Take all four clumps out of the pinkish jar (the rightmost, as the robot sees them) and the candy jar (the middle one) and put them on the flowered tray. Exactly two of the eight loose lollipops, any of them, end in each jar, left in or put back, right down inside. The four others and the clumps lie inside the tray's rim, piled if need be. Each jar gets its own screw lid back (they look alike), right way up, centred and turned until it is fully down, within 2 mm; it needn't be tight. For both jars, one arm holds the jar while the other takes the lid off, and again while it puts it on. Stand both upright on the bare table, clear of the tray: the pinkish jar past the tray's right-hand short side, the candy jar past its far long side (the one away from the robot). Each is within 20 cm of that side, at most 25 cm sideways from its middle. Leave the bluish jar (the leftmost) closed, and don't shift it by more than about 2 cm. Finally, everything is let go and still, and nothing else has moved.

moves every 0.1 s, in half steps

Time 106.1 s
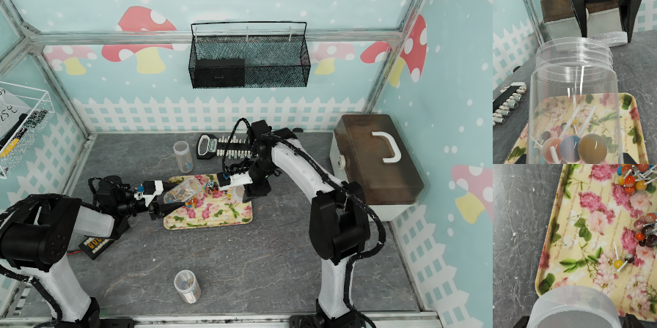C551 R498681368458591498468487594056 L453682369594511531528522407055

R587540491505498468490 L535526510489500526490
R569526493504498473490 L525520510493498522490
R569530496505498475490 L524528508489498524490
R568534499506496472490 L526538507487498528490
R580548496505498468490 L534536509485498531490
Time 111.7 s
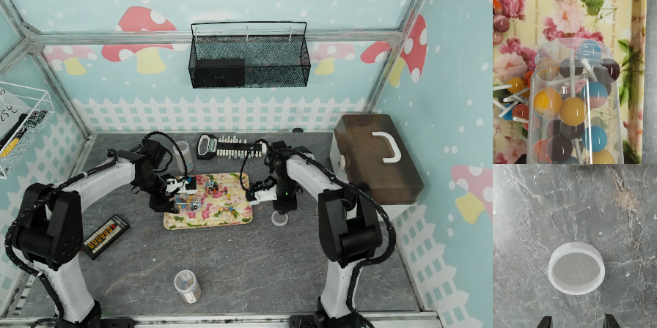C551 R530699365500600500501500600029 L445699370537593506511502401055

L425526454481488515490
L439524461484490515490
L457514471486494519490
L476506477490500521490
L481500481490500525490
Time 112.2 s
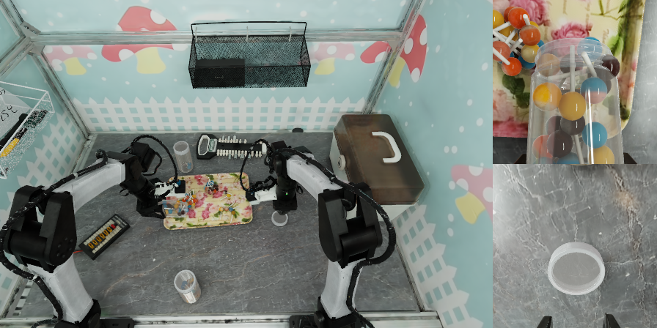C551 R530699365500600500501500600029 L435700366527596502516498401055

L481494489492500529490
L482494488491500530490
L478500481488500529490
L470504476484498534490
L464508471481496536490
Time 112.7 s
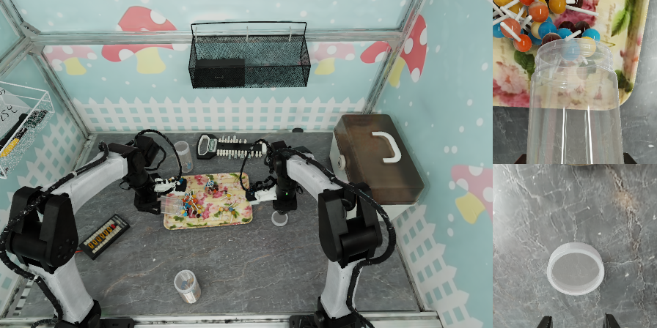C551 R530699365500600500501500600029 L432694367512599503515501401055

L465506472482496538490
L468508473480496539490
L476508482483496537490
L487506492486498533490
L498512497489500524490
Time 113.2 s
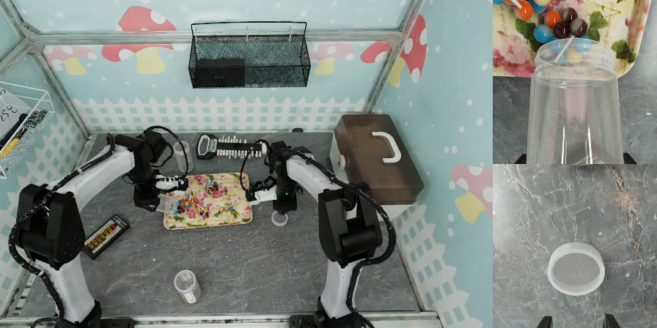C551 R530699365500600500501500600029 L429690368494600502514502401055

L504516500491500515490
L502522492490498511490
L498526489489498509490
L497518488489498502490
L497510488493498497490
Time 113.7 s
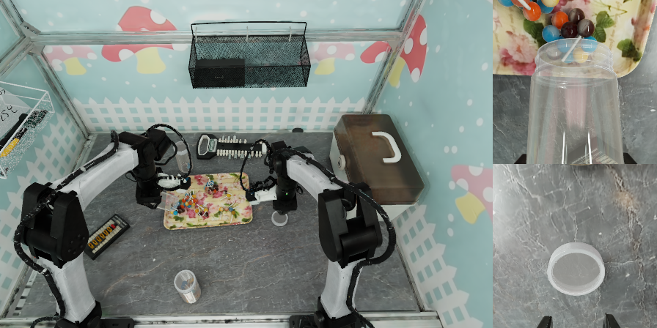C551 R530699365500600500501500600029 L430689369491600503513504401055

L502494489498500482490
L505476490504502469490
L510470489508502457490
L518474491512504452490
L533492493511508447490
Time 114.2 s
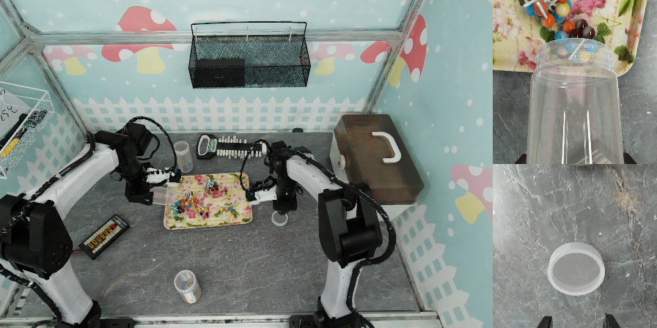C551 R530699365500600500501500600029 L429682368510599510515508402055

L542504494512510445490
L546508501513510444490
L548506505517508441490
L550502508519508440490
L551500510520508439490
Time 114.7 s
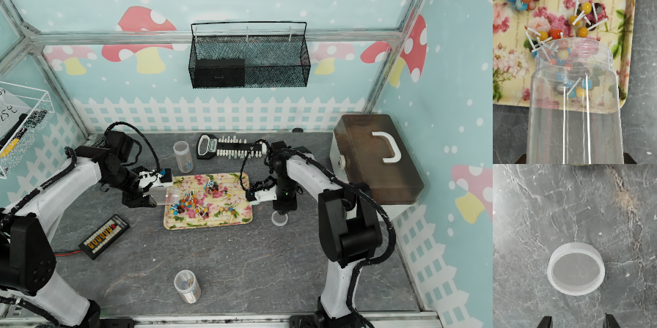C551 R530699365500600500501500600029 L433682367540590518517512402055

R487500506500504500500 L553496511522510438490
R474500512501510502500 L553494511523510440490
R451502527502520503500 L551492510522510443490
R432502542503530505500 L549490509522508445490
R435504542502530506500 L541488509519508452490
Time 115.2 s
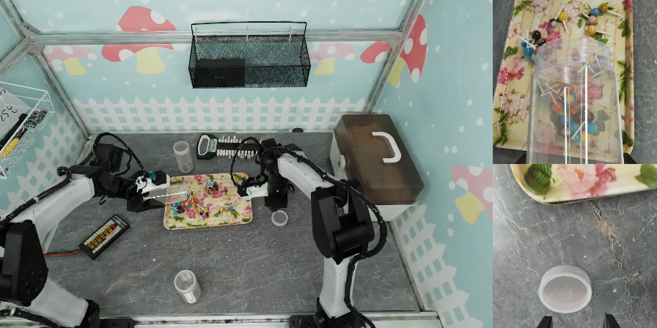C551 R522699369499600503508497600029 L439683368564572526519519404055

R431506540502534506500 L539488508517506453490
R430504538501538509500 L536486508517506453490
R426504541501538509500 L534488504516506454490
R423504540501540509500 L533488503516506454490
R422506541501542509500 L534486504516506454490
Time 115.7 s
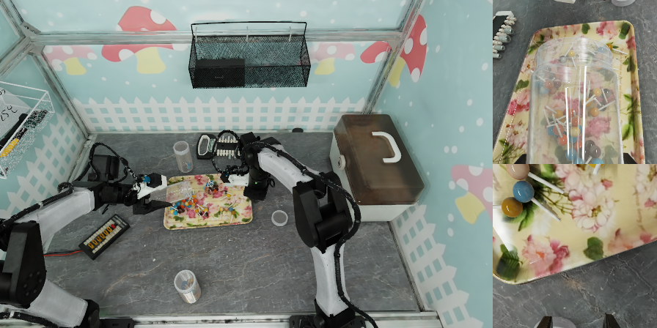C551 R507699377496600507528495596029 L443683369579553532523523405055

R425506539500540507500 L533486503514506455490
R425508539500540507500 L531484504516506454490
R425508539500542507500 L530486502516508454490
R429508537500540507500 L527492501514508455490
R453508523498530504500 L522496500510508467490
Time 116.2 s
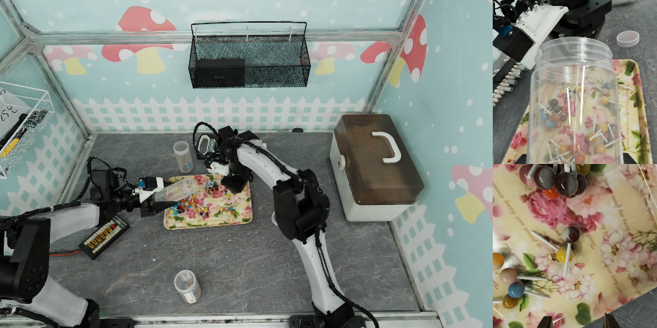C551 R491699386492599511548494588029 L447682369589531535528525407055

R464512518498526504500 L519492500509506470490
R471516518497524502500 L517490496510508472490
R468518523499522503500 L518498491507508474490
R468518521499520503500 L517504489505508478490
R474518515498516501500 L517500489506508480490
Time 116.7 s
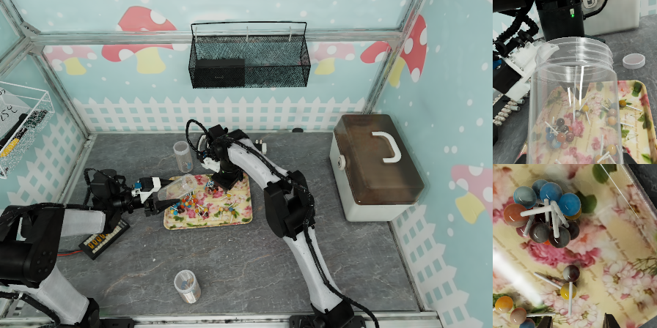C551 R485701389492599512558495581029 L448680371592516536531527409055

R482514512500514500500 L514502489505506482490
R490516511500510500500 L513506487503506486490
R495522508499506498500 L514508484501506487490
R498526508 L514508484500508488490
R498530511 L514514481500508488490
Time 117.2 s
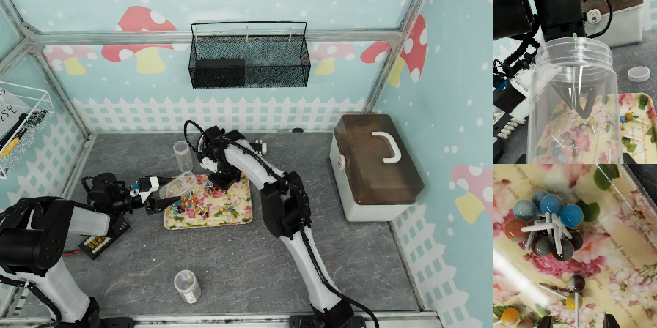C551 R483703389492599511562496579029 L449678372593508537533529410055

R498528511 L511516481498506489490
R498524511 L511516481496506493490
R498522511 L510514482495506496490
R498522508 L510516482496506498490
R500522507 L508516483496506498490
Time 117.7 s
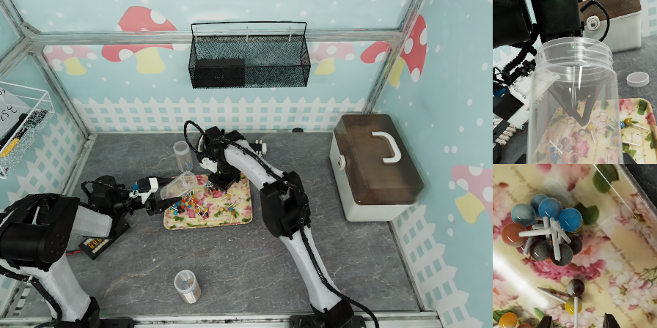C551 R483703389492599511562496579029 L450678371593505535533529410055

R500522507 L507518486494504499490
R500522507 L503514491
R502518506 L502506496
R500512504
R500502504
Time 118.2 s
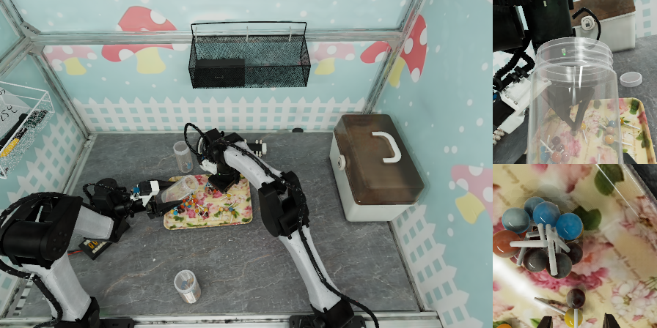C551 R483706390492599511562496578029 L451680370594505534532527409055

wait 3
R501508502
R501516502499502498500
R503524501
R503528501495500496500
R504526500
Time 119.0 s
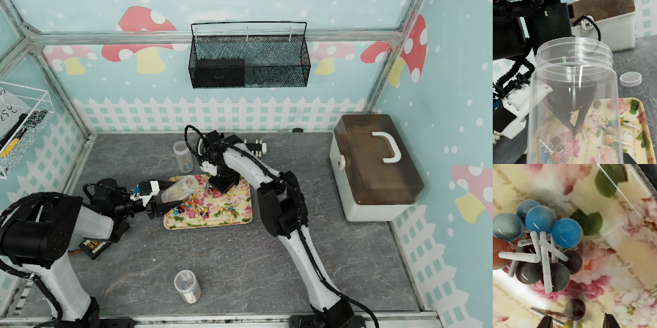C551 R483710390493599510562497578029 L451680370594505534531527409055

R503522501
R501512502499500498500
R502510503499500498500
R504516502
R502512503
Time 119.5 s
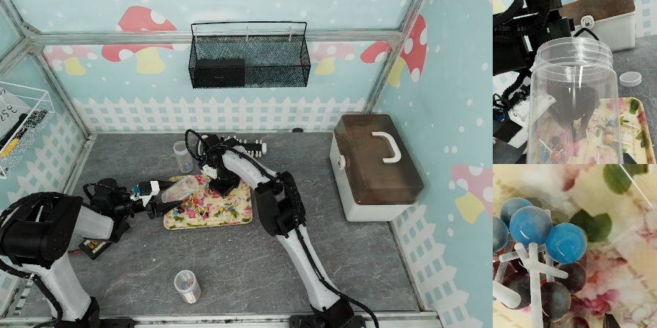C551 R483713389495600508562497578029 L451680370594505534531526409055

R502502503
R502502503
R500502504
R502502503
R502502503
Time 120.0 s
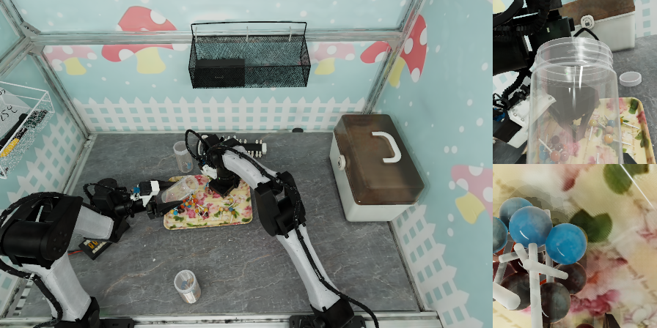C551 R483713390495600508562497578029 L451680370594505534531526409055

R500502504
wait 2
R504502502499500498500
R507502500
R511502498497502499500
R513502494
R512502492
R512502492
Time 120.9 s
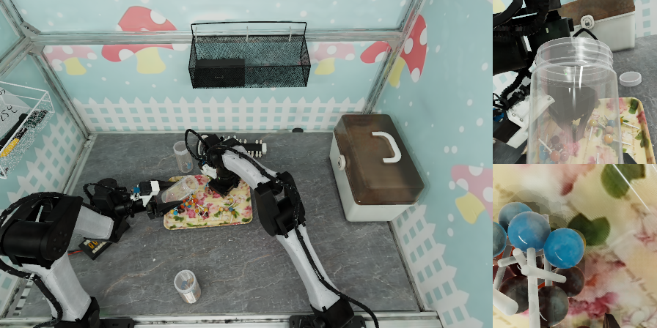C551 R483713390494599508562497578029 L451680370594505534531526409055

R512502492
R512502492
R512502492
R512502492
R510502493
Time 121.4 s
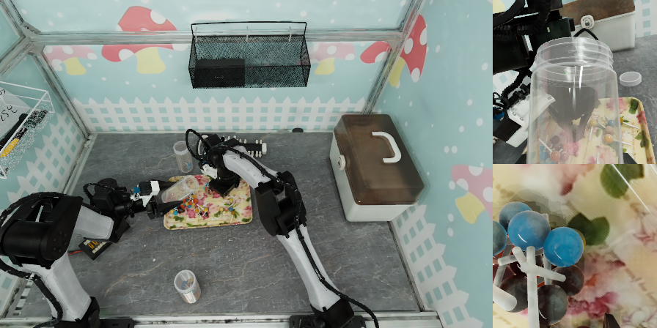C551 R483713390493599508563498578029 L451680370594505534531526409055

R508502495
R509502496
R509502496
R508502495
R508502495
R508502495
R507502496
R507502496
R505500497
R505502497
R505500497
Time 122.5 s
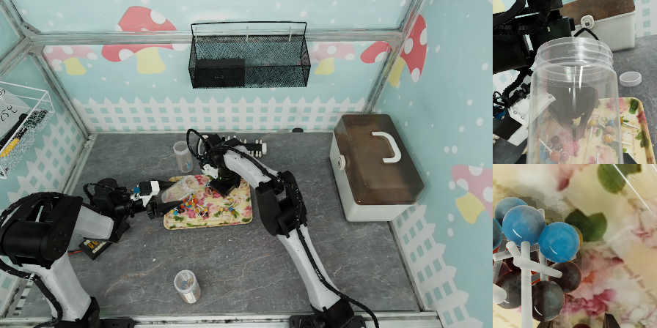C551 R483713390494599508563498578029 L451680370594505534531526409055

R502500496
R501500497
R497500499
R496500500
R496500500
R496500500
R496500500
R496500500500498500479
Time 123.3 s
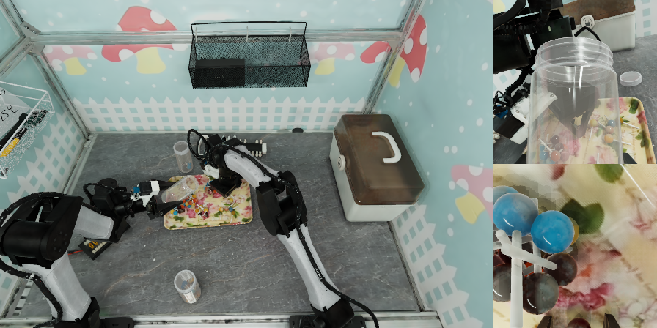C551 R485713389495600507563498578024 L451680370594505534532526409055

R496500500500498500479
R492500505501498502490
R488500508
R488500508
R488500508503498505500
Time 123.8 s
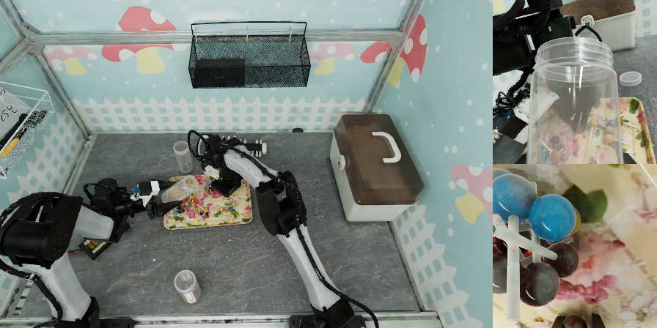C551 R485713388497600505563498578013 L451680370594505534532526409055

R488486508503500505504
R490472507
R489436502506494506500
R488402496507490507500
R482382483510478512500
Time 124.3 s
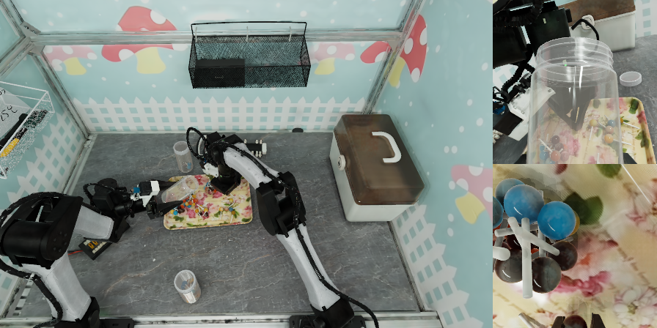C551 R485710389496600506561497579013 L451680370594505534532526409055

R476370475516468518500
R472362464521458522500
R461358458523454528500
R452356462525452531500
R448362464525452531500
